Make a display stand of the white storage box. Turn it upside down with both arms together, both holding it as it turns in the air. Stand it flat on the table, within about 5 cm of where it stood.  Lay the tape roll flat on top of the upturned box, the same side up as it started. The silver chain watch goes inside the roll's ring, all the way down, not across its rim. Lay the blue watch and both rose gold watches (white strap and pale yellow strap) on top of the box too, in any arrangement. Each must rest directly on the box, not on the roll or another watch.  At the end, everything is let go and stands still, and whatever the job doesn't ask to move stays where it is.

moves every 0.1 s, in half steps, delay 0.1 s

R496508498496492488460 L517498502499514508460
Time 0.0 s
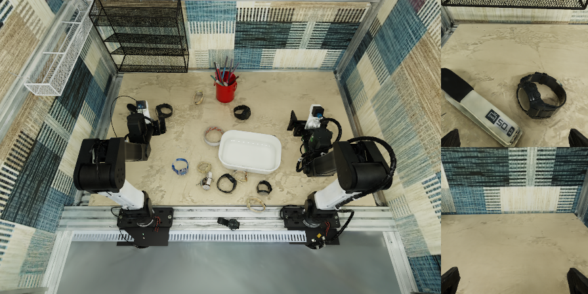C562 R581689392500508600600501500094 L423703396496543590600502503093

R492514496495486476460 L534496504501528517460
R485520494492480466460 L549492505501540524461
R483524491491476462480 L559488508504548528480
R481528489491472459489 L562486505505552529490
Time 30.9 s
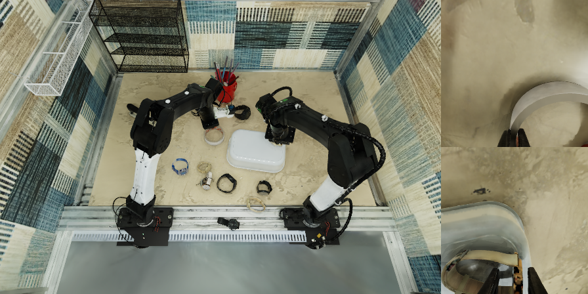C562 R559702367526595514593479469026 L490717395516598509524505403006

R504410495501498502500 L498512494
R530414480 L498506494
R550426467496496498500 L498502494
R570448466496494498500 L498486494
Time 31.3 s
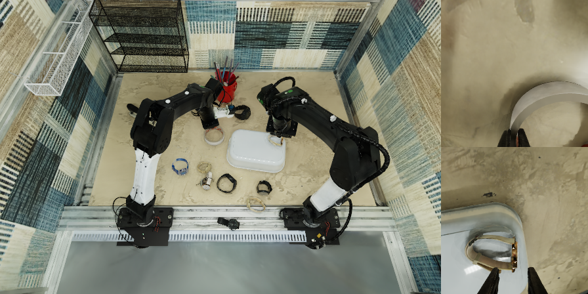C562 R560690367524595517593482469026 L490717395516598509524505403006

R580468469496490498500 L498470494
R586488467496488498500 L498454494
R582502465493484498500 L500426493498496501495
R573504474494482499500 L505400494502494499495
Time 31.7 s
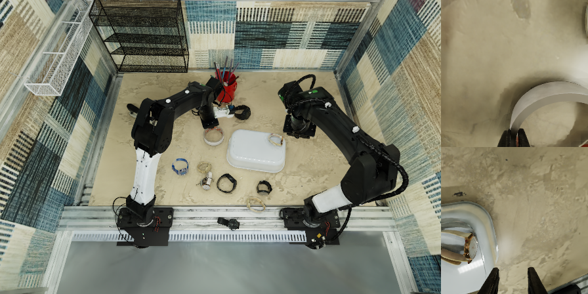C562 R574687361525595517594481471026 L490715394514599506525502403006

R567502482497482500500 L507384492502490499495
R544500491498484501500 L505398491503492498495
R541500491501482502500 L515398476504488499495
R544502491501482502500 L521400461503482500495
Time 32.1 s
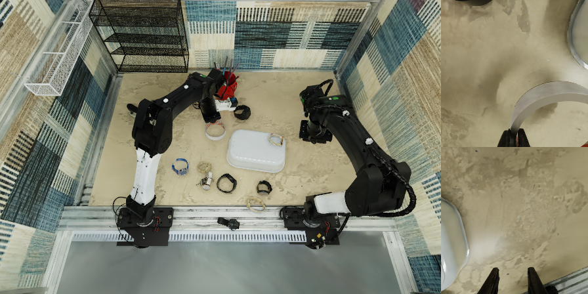C562 R585687358524596516595480477026 L492705393513599504530500405006

R553504487501484502500 L531384456504478499495
R535500493501486502500 L525392471508482497495
R511498501501488502500 L525402463510480497495
R498498507502490503500 L528412451509476498495
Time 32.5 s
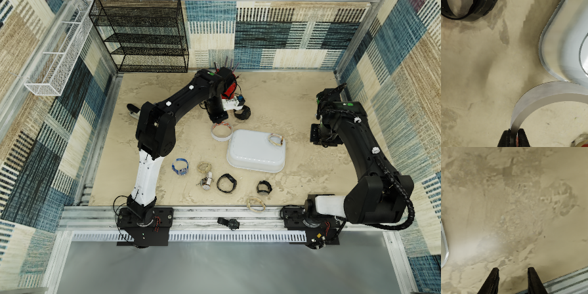C562 R592688356524596517596480480026 L499698388513599504535499406006

R495500506502494503500 L535414448509472498495
R496500505 L548420441510472497495
R495500504 L547428446512472496495
R497498502 L536438455512472496495
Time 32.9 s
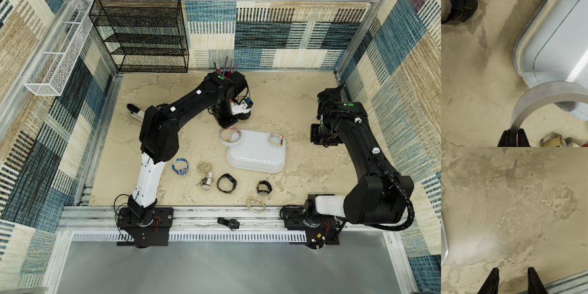C562 R591688356522596518597481483026 L508695377510599504546499411006

L524440469514474495495
L515448481514476495495
L509456488514478495495
L505460491512482493495
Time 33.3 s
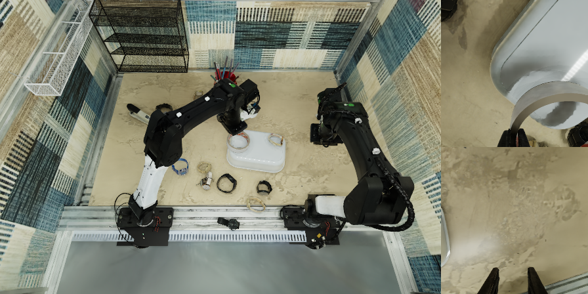C562 R591687357522596519597481483026 L512695372509599506553500415006

L505464494512484493495
L506462495512488493495
L508460497514490492495
L508460497514490492495
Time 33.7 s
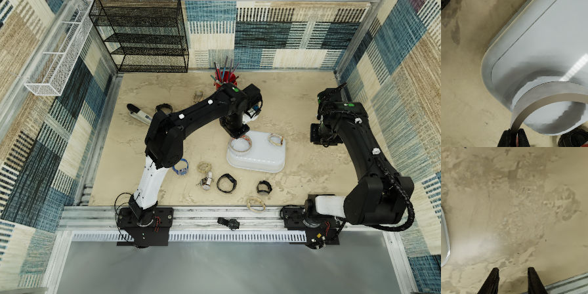C562 R591687357522596519597481483026 L513697370508600506558500419006

L506462498514490495495
L506458501515492493495
L502454506514494492495
L498454507512496493495
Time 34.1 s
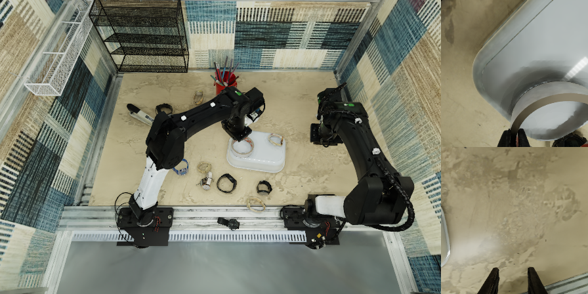C562 R591687357522596519597481483026 L515699369507599507561501421006

L496452508512498493495
L496452508512498493495
L496452508512498493495
L498454507511498494495
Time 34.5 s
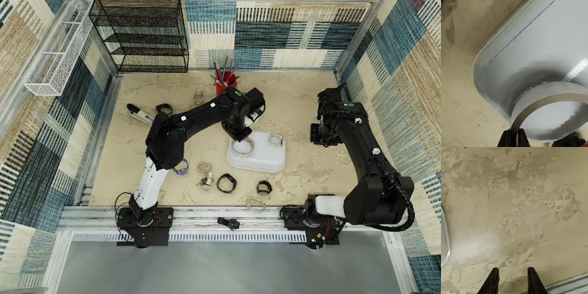C562 R591687357522596519597481483026 L514695369509599510562502422006

L498468504509500495495
L500486503
hold
L502504499
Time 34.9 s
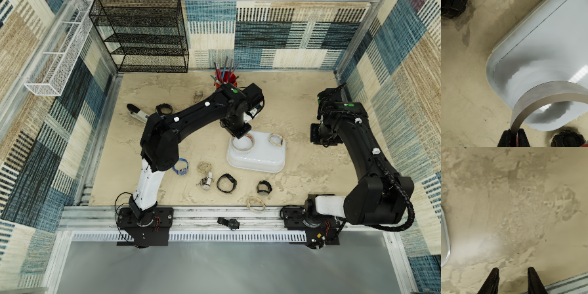C562 R591687357522596519597481483026 L514692370510599513562504422006

L502506499
L502504499
L502504499
L500506500
L500504500
L500504500
L500506500
L500504500
L500504500
L500504500
L500504500
L500504500
L500504500
L500504500
hold
L500524497
L500546497498498501495
L500552497
